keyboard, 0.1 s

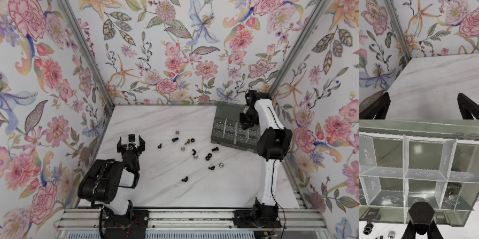R 388 772 584, 1 100 2, 98 -1 -21, 15. L -272 747 488, -29 5 96, 94 23 27, 95. Camera 890, 0 77 64, 100 0 0

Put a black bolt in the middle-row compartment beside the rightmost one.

R> f10 x15
